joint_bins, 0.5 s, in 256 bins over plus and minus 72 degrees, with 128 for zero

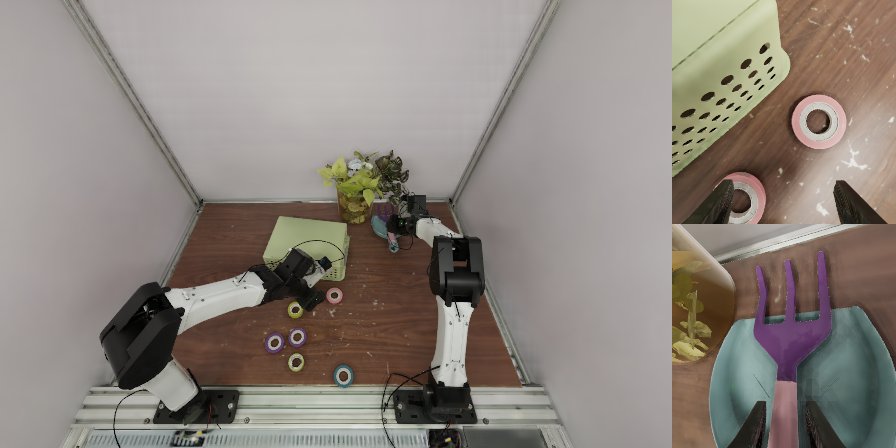R joints -3 132 97 -17 -16 10, 586 -277 35, 61 26 -75, 0 -94 -33, 28. L joints -44 100 61 -21 4 6, 296 14 57, 32 -39 -86, -77 -64 1, 72. Camera -53 -65 796, 65 1 -76, 0 -100 -1

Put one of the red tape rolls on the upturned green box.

128 128 128 128 128 128 74 128 128 128 128 128 128 187
